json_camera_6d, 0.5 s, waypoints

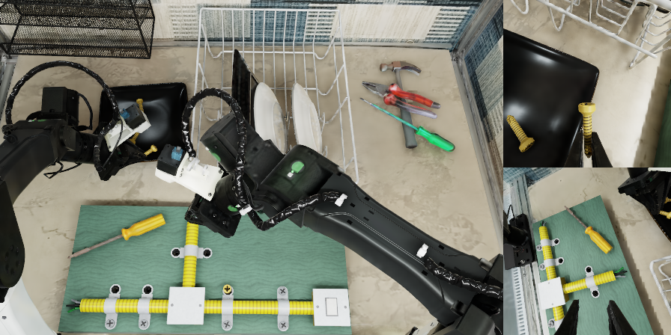R -89 68 693, -64 29 72, 30 -76 58, 28. L -236 -25 905, 64 9 77, 46 75 -47, 7. Camera 881, 2 -42 -91
{"right": {"position": [-0.089, 0.068, 0.693], "rotation": [-0.711, -0.583, -0.394, 0.303, -0.759, 0.577], "gripper": 0.028}, "left": {"position": [-0.236, -0.025, 0.905], "rotation": [0.622, -0.649, -0.438, 0.458, 0.755, -0.470], "gripper": 0.007}}

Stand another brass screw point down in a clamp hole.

{"right": {"position": [-0.153, 0.040, 0.693], "rotation": [-0.573, -0.759, -0.310, 0.412, -0.594, 0.691], "gripper": 0.029}, "left": {"position": [-0.209, 0.045, 0.763], "rotation": [0.129, -0.494, -0.860, 0.492, 0.785, -0.377], "gripper": 0.000}}
